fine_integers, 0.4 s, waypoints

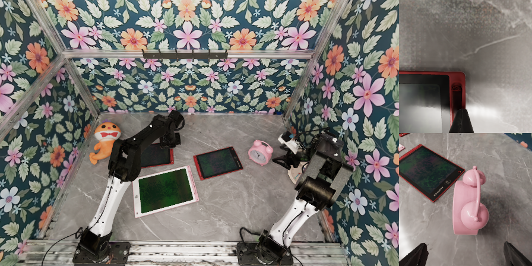R 375 -421 129, 45 62 -64, 81 -59 -1, 81. L 492 89 19, 19 2 -98, 17 -98 1, 0. Camera -131 -67 898, 63 1 -78, 1 -100 0
37485,-42054,12864,-22691,-11457,-10551,8068,49196,8944,1859,-31068,-2712,-3081,0

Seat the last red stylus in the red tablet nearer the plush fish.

37527,-42028,12874,-22752,-11384,-10561,8142,47195,9131,1259,-30992,-2750,-2515,0
